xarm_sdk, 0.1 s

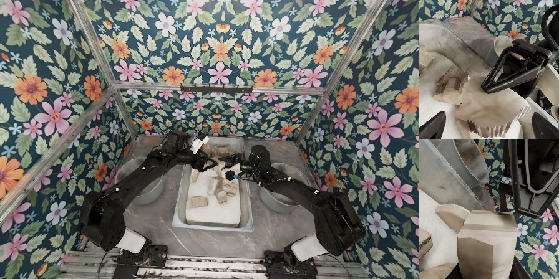R 334 -12 233, 29 92 -26, 51 8 86, 37. L 328 43 266, 25 -86 -45, -77 -46 44, 91. Camera -118 34 865, 69 2 -72, 4 -100 1
right.set_servo_cartesian([334.2, -11.5, 233.0, 107.1, -26.6, 154.5])
right.set_gripper_position(343)
left.set_servo_cartesian([328.1, 43.1, 265.9, 135.2, -51.1, -21.7])
left.set_gripper_position(837)

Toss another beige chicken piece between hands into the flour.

right.set_servo_cartesian([333.9, -11.4, 233.1, 107.1, -26.6, 154.6])
right.set_gripper_position(329)
left.set_servo_cartesian([302.8, 70.3, 267.0, 142.7, -52.8, -30.8])
left.set_gripper_position(850)
